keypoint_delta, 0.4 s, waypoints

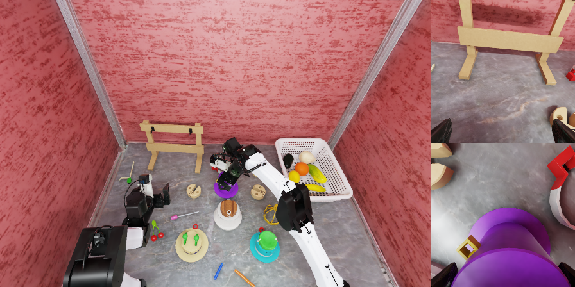R 62 823 563, -29 94 16, 51 1 86, 90. L -234 770 491, 8 29 95, 99 -11 -5, 91. Camera 888, 1 72 69, 100 -2 0

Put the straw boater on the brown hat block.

R499498500500501498505500505 L500500500
